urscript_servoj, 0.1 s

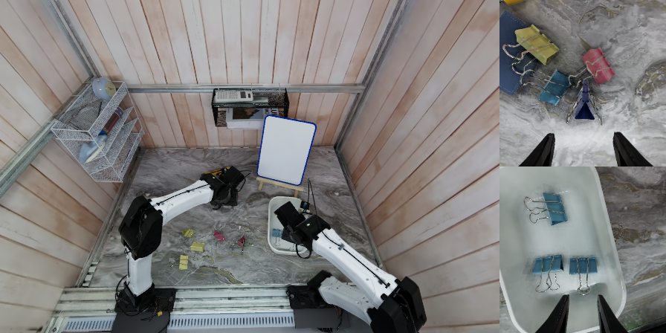R joints 34 60 43 -59 19 51, 193 -243 107, 37 -14 -92, -34 -94 1, 33. L joints -43 114 90 -49 -15 -38, 360 34 86, 39 0 -92, -4 -100 -1, 56. Camera -115 -60 895, 63 -1 -78, -2 -100 0
servoj([0.5864, 1.0386, 0.7520, -1.0369, 0.3394, 0.8827]) # right
rq_move(167) # right
servoj([-0.7476, 1.9941, 1.5721, -0.8492, -0.2607, -0.6624]) # left
rq_move(104) # left

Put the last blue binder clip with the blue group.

servoj([0.5864, 1.0375, 0.7524, -1.0369, 0.3394, 0.8827]) # right
rq_move(166) # right
servoj([-0.7328, 2.0528, 1.5258, -0.7233, -0.2441, -0.6156]) # left
rq_move(102) # left
